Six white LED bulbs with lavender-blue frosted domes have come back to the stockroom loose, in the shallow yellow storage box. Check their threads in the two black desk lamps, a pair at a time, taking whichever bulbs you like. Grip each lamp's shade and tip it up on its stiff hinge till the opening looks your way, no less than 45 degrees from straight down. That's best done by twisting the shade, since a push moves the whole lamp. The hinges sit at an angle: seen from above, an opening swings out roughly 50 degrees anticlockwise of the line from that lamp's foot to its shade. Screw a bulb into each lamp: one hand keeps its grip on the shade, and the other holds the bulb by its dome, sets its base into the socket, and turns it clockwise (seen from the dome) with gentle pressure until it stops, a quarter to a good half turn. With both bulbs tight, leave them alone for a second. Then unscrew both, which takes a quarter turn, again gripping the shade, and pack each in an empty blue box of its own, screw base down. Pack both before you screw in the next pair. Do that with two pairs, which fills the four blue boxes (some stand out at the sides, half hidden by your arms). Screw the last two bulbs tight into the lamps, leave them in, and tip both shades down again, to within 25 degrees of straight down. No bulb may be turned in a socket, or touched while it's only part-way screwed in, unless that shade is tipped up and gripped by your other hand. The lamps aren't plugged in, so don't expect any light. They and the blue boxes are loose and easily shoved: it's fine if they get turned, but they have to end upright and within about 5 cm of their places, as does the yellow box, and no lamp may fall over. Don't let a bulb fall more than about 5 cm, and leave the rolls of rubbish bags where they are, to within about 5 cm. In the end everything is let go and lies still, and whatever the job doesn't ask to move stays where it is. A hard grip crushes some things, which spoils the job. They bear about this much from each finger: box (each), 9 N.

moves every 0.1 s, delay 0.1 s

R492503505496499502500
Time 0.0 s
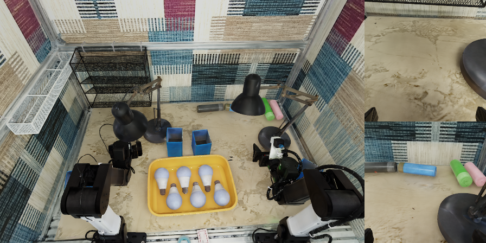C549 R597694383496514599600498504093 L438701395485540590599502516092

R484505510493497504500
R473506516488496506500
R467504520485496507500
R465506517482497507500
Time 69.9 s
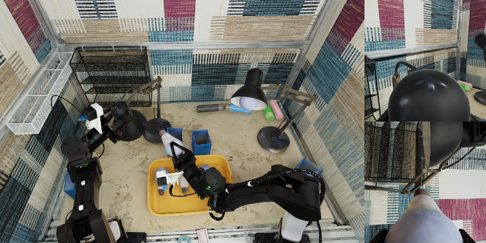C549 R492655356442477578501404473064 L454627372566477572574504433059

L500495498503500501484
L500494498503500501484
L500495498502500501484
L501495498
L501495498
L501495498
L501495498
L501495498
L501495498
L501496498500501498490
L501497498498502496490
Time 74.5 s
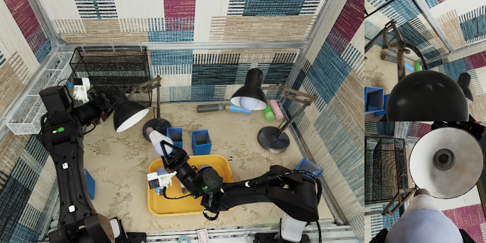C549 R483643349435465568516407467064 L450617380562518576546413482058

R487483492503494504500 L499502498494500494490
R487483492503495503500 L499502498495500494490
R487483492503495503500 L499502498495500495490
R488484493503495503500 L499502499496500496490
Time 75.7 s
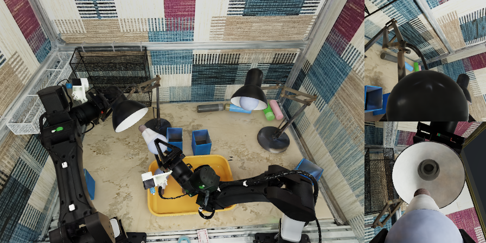C549 R479637347434459563523409465064 L449617380562518576544412485058

R499501500 L503503498497501497490
L503503497497501497490
L503503497497501498490
L503503497497501498490
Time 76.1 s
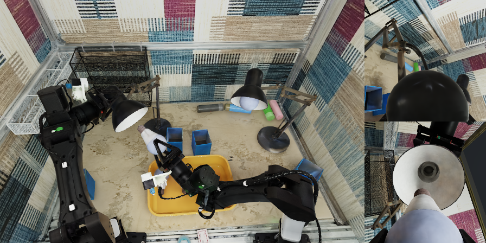C549 R479638347433460562522409465064 L449617380562518576544411485058

L503503497497501498490
L503502498497501498490
L503502498498501498490
R493492506501501501500 L502502499500503500490
R486487510502502502500 L501502499501504502490
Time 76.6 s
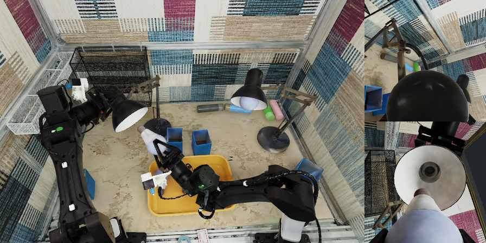C549 R478637347433460562522409466064 L449617380562518576544411485058

R486489510502502502500 L501501499502504503490
R486496512 L500501500502505504490
R487502513501502498500 L500501500503504504490
R487501514501502498500 L500501501503504504490
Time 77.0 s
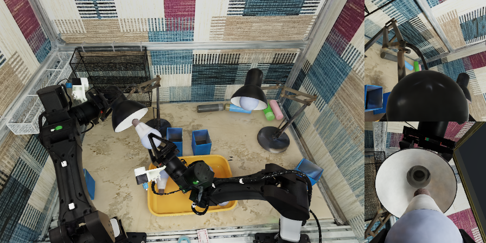C549 R474631349435456562526411464064 L449617380563518575545412484058

R488501512501502498500 L500502500503504504490
R492503510501502498500 L500501501503503504490
R493504510501502498500 L499501501503503504490
R493505510501502497500 L500501501503503504490
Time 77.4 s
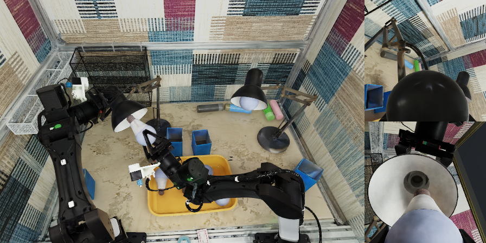C549 R471629350436454561528411463064 L449617380564519574545412483058

R492504511501503497500 L500501501503502503490
R493503511501503497500 L500501501503502503490
R493503510502503498500 L499501501503501503490
R496506509501502497500 L499501502503501503490
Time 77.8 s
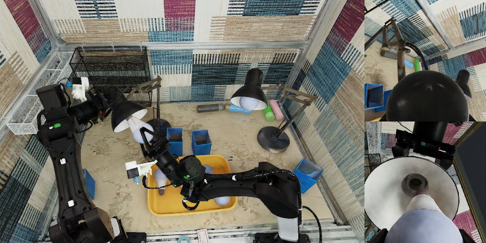C549 R469627351436454562528412463064 L449617380565519573545412483058

R497508508501502497500 L499501502503501502490
R499509507501502497500 L499501503503500502490
R499508506501502497500 L499501503502500502490
R499508506501502497500 L499501503502500502490
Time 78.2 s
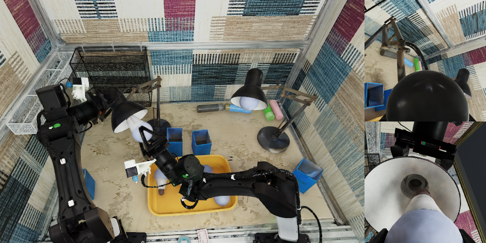C549 R468628352436454562528412462064 L449617380566519573545412482058

R499508506501502497500 L499501503502500502490
R499507505501502497500 L499501503502500502490
R499504503 L499501503502500502490
L499501503502500502490
L499501503502500502490
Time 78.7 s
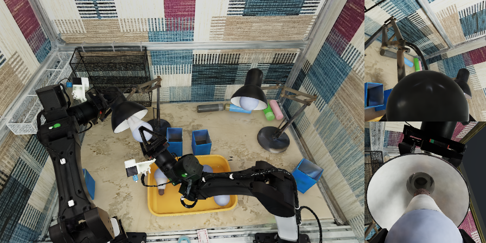C549 R468630354436455562525411461064 L449617380566519573545412482058

L499500503502500502490
L499500503502500502490
L499500503502500502490
L499500503
R497499504499501502500 L499500503
R493499507499502503500 L499500503
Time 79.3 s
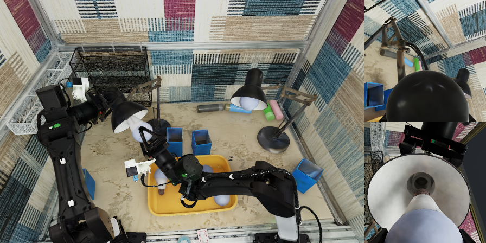C549 R468629354436455562525411461064 L449617380566519573545412482058

R491498510499503503500 L498500503
R493499511499503503500 L498500503
R495498510499503503500 L498500503
R496497510500502503500 L498500503
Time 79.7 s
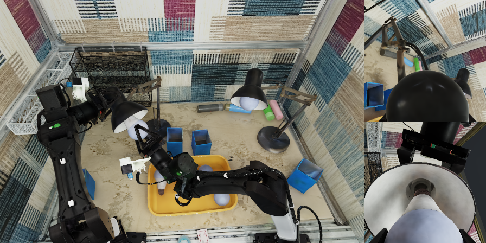C549 R464628356438453562527412460064 L449617380566519573545413482058

R497498509499502503500 L498500503
R498499508499502502500 L498500503
R498500507499502502500 L499500503
R498500507499502502500 L499500503
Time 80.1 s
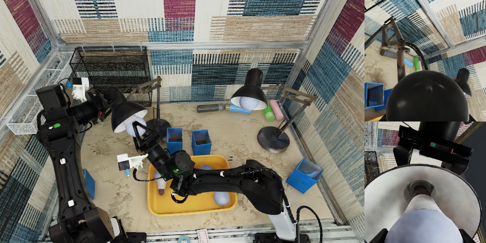C549 R462627357439451562528413459064 L449617379566519573545413482058

R497500507499502502500 L499500503
R498501508499502502500 L498500503
R497500508499502503500 L498500503
R497500508499502503500 L498500503
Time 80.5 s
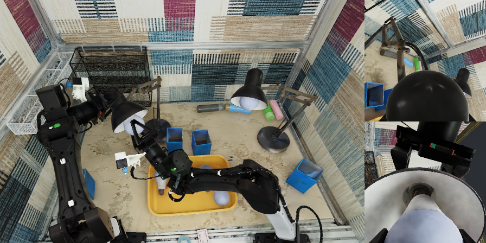C549 R461627359441449562530414458064 L449617379566519573545413482058

R496499509499502503500 L498500503
R495496508500502504500 L498500503
R495497508500501504500 L498500503
R497498506500501503500 L499500503
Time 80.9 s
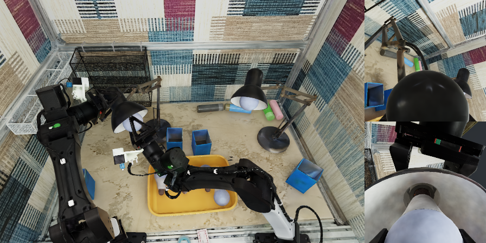C549 R459626362443447563531415457064 L449617379566519573545413482058

R497497506499502502500 L499500503
R495495507497502501500 L499500503
R496495506497502500500 L498500502
R499495505497502500500
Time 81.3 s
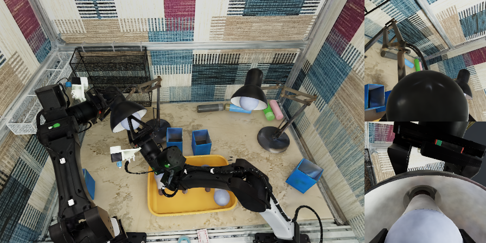C549 R457625363444447564531415457064 L448617380565518574546413482058

R501496504 L503501499
R502496504 L503501499
R502496503 L503501499
R502497503 L503501499
R502497503 L503501499
R502497503 L504501499
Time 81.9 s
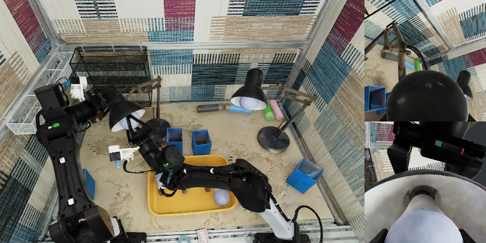C549 R457625363444448565531415458064 L447617381565518574546413482057

R501497501 L504501499
R501497501 L504502498
R502497501 L504502498
R502497501 L504502498
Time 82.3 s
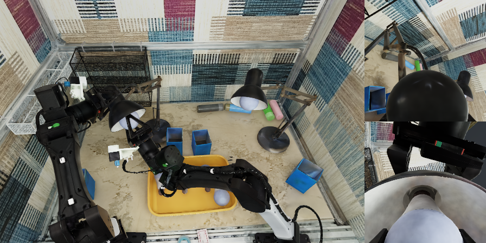C549 R457625363445449565530414458064 L447617381564518574546413482057

R502498501 L504502498
R502497501495496507490 L504502498
R502498501490492512490 L504502498
R501498501486488517490 L504502498
R501498501484487519490 L504502498
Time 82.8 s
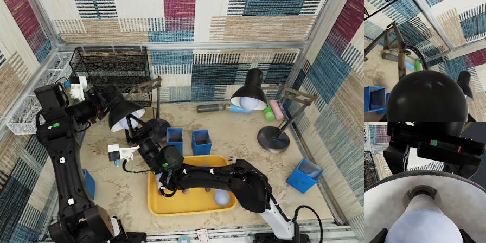C549 R457625364445449566539414466064 L447617381564518574546413482057

R501498501483486520490 L504502498
R501498501482486521490 L504502498
R501498501482486521490 L503502498
R501498501482486521490 L504501498
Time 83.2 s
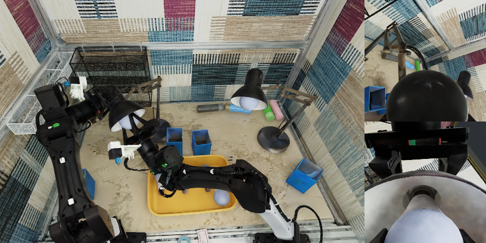C549 R458625364446450568558420487064 L447617381564518574546413481057

R501499501482486521490 L504502498
R501499501482485521490 L504502498
R500499501482485521490 L504502498
R501499501482485521490 L504502498
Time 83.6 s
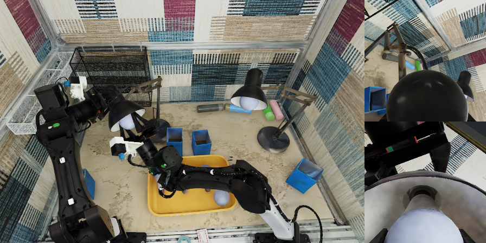C549 R458625365447451569573433508064 L447617381564518574547414481057

R501499501482486521490 L503502498
R501499500482486520490 L503502498
R501500500481486520490 L503502498
R501500500481485520490 L503502498
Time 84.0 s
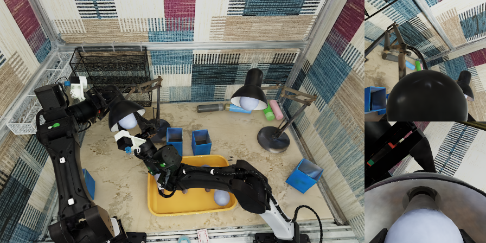C549 R458625365447452570583452529064 L447617381564518574547414481057

R501500500481485520490 L503502498
R501500500481486519490 L503502498
R501500499481486519490 L502502498
R501501500481486518490 L502501499
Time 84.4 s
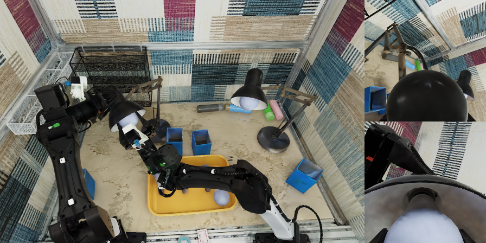C549 R458625366447453571585476547064 L448617381564518574547414481057

R501501500481486518490 L502502499
R501501500481486518490 L502502498
R501501499481485518490 L502502498
R501501500481485518490 L502502498
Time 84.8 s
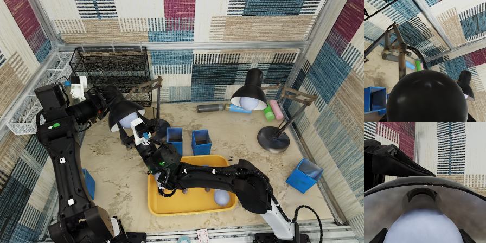C549 R458626367447455572580502560064 L447617381564518574547414481057

R501501499481485518490 L503502498
R501501498481485518490 L503502498
R501501498481485518490 L503502498
R501502498482485518490 L503502498
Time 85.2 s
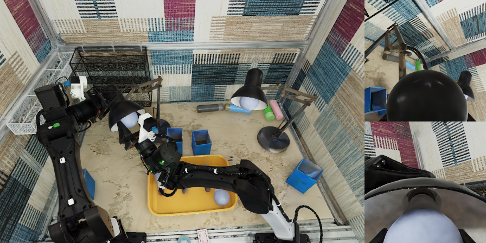C549 R457626367446458573568528567064 L447617381564518575547414481057

R501502497482484518490 L503502497
R500502497482484518490 L503502497
R500502497482484518490 L503502497
R500502496483484518490 L503502497
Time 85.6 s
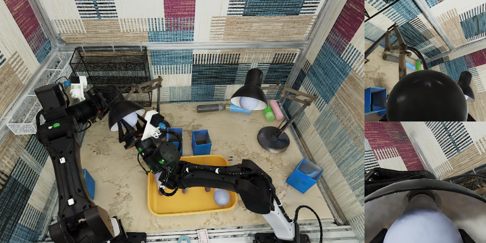C549 R457627367445460573551553568064 L447617381564518575547414481057

R501502496483483518490 L503502497
R501501496483483518490 L503502497
R501502496483483518490 L503502497
R500502496481482520490 L503502497
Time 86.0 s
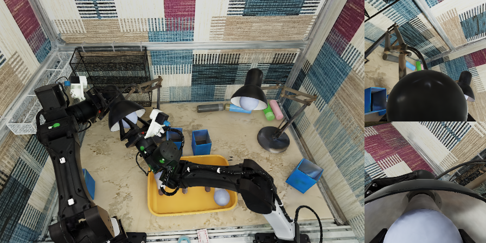C549 R457627367443461572537566565064 L447617381564518575547414481057

R500500500500500500490 L503502497
R500500500500500500490 L503502497
L503502497
L503502497
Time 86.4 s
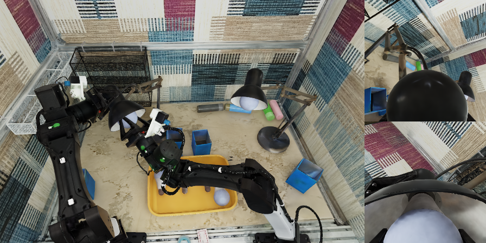C549 R457627367442462572537567565064 L447617381564518575547414481057

R500500500500500501523 L503502497
R501500500500500501523 L503502497
R500500499500500501515 L502502498
R500504499 L501502499
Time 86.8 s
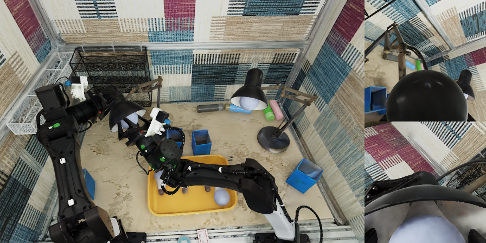C549 R457626367443461572536568564085 L448617380564519574547414480057

R504507494
R507509491
R509510488
R510504489
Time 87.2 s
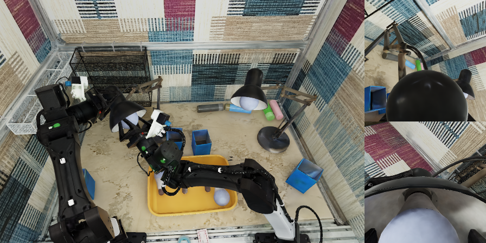C549 R457631367442463573537568563085 L448617380565519574547414480057

R512493487
R512493487
R512493486
R511494485 L499501501
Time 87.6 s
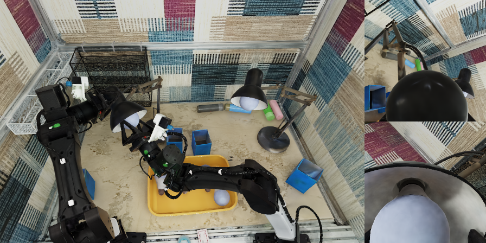C549 R459632365443463573537568563085 L448617380565519573547414480057

R511494485 L499501501
R509493486 L499501501
R508492488 L499501501
R507490490 L499501501
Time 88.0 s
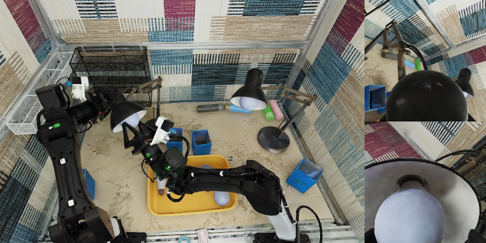C549 R461633364443463573536569563085 L448617380565519573547414480057

R506491491 L499501502
R506491491 L499501502
R505491491 L499501502
R504491492 L498501502
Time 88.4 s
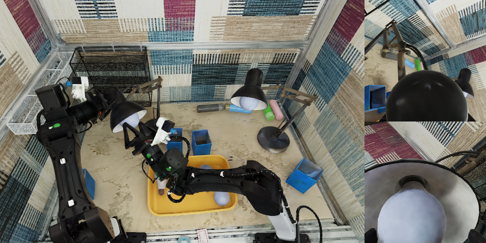C549 R461633363443463573537568563085 L449617380565519573547414480057

R503494495 L498501502
R501499499 L499501502
R499504501 L499501502
R498505501 L498501502
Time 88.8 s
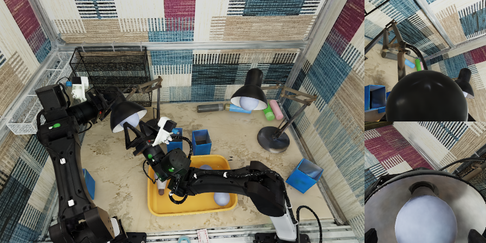C549 R463629361444460572536567565085 L449617380565519573547414480057

R498504501 L498501502
R498504501 L499501502
R498504501 L499501502
R498504501 L498501502
R498504501 L498501502
R499504501 L498501502
R499504501 L498501502
R498504501 L498501502
R499503501 L498501502
R499503501 L498501502
R499503501 L498501502
R499503501 L498501502
R499503501 L498501502
R499502501 L498501502
R499502501 L498501502
R499502501 L498501502
R499502501 L498501502
R496499505502499501500 L498501502
R493498508503498503500 L498501502
R490496509504498504500 L498501502
R491490508505497505500 L498501502
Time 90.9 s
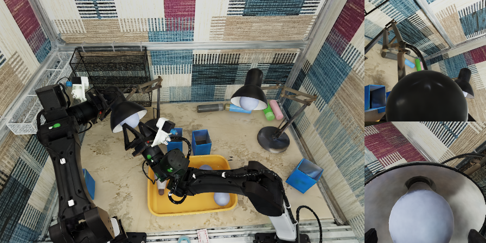C549 R460633363443462572537567565085 L449617380565519573547414480057

R496484504505497506500 L498501502
R497480502505497507500 L498501502
R496480502505497508500 L498501502
R495482503506497508500 L498501502
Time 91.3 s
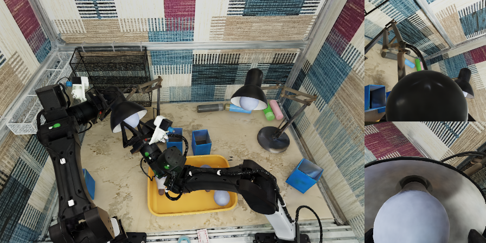C549 R459631365443459571535566566085 L449617380565519573547414480057

R495486503505496507500 L498501502
R497488502504497505500 L498501502
R499487500504497505500 L498501502
R500486498503498505500 L498501502
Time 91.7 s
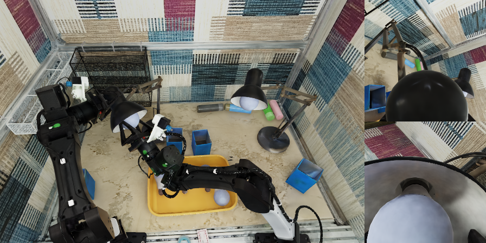C549 R457631367443456570533565568085 L449617380565519573547414480057

R500486498503498505500 L498501502
R500488498503498504500 L498501502
R500489498503498504500 L498501502
R500491498502498503500 L498501502
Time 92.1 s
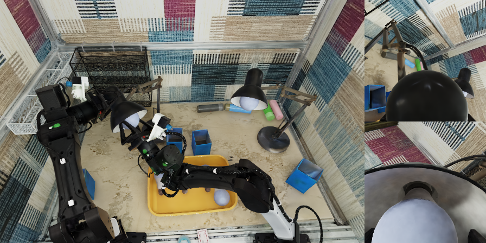C549 R457629366443454568531565569085 L449617380565519573547414480057

R500494498501499502500 L498501502
R500497499 L498501502
L498501502
L498501502
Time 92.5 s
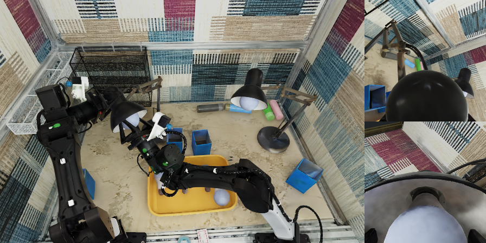C549 R457628366444452567529565570085 L449617380565519573547414480057

R500501501500500500491 L498501502
R500501501500500500491 L498501502
R500500500500500500482 L498501502
R500500500500500500482 L498501502
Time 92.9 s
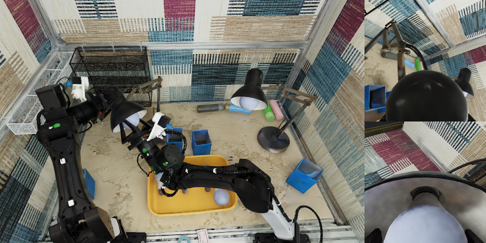C549 R457628366443452567529565570070 L449617380565519573547414480057

R500500500500500500485 L498501502
R500499500500500500490 L498501502
R500499500505505494491 L498501502
R500499500510509488491 L498501502
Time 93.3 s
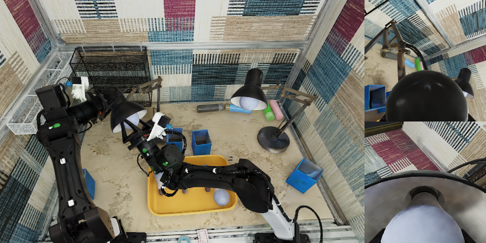C549 R457628366443452567529565570065 L449617380565519573547414480057

R500499500518517478490 L498501502
R500499500525523470490 L498501502
R501499501530528463490 L498501502
R501499501533531459490 L498501502
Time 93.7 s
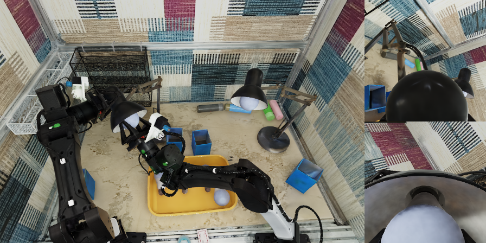C549 R458628366444452567554541574064 L449617380565519573547414480057

R501499501535532458490 L498501502
R501499501535532457490 L498501502
R501499501533530460490 L498501502
R500498500530528463490 L498501502
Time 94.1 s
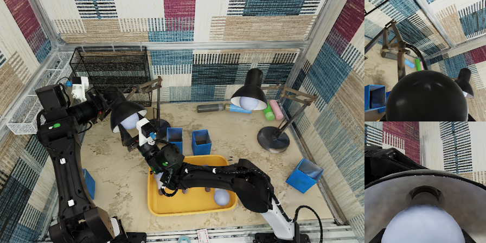C549 R458627366444452567579491560064 L449617380565519573547414480057

R501499499526524468490 L498501502
R502499498523521472490 L498501502
R503500498521519475490 L499501501
R504500497520518476490
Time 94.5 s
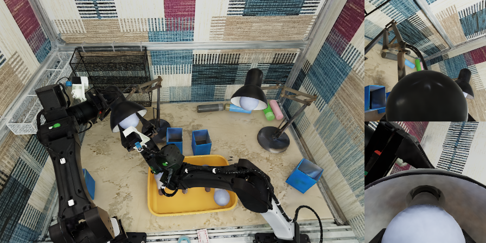C549 R458626365444452568582457538064 L448617380565519574547414480057

R505501496519517477490
R507502495518516478490
R509503493516515480490
R510505491514514482490
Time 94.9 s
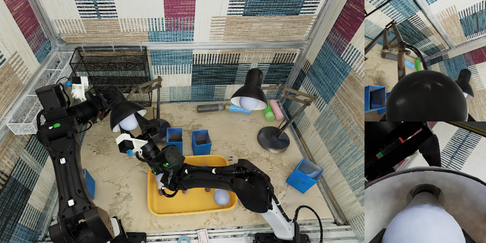C549 R459627364444451567576437516064 L448617380565519574547414480057

R511505490509510486490
R511505489505507491490
R511504490502505494490
R510501491500504497490
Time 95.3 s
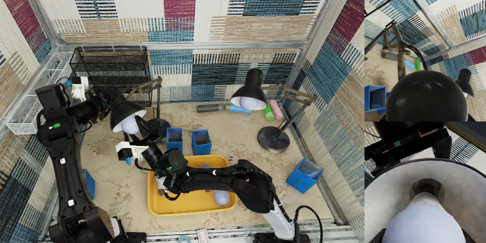C549 R460630362443452566568427506064 L448617380565519574547414480057

R512495489
R513495489
R514493488
R514489490
